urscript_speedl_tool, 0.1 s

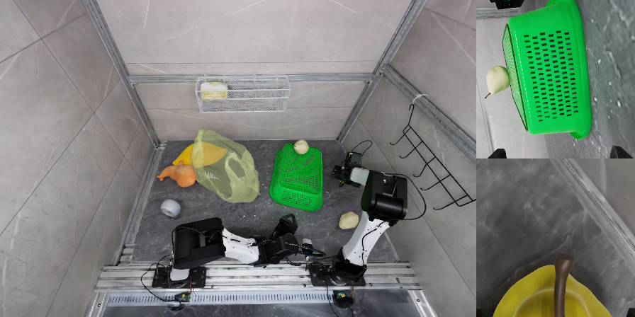R 567 852 574, 42 79 45, 82 -11 -56, 90. L 205 778 304, 51 37 78, -22 93 -30, 67. Camera 883, 0 77 64, 100 0 0

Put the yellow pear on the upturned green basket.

speedl(in_tool([0.000, 0.000, 0.000, 0.00, 0.00, 0.00]), a=5) # right
rq_move(24) # right
speedl(in_tool([0.000, 0.000, 0.000, 0.00, 0.00, 0.00]), a=5) # left
rq_move(69) # left
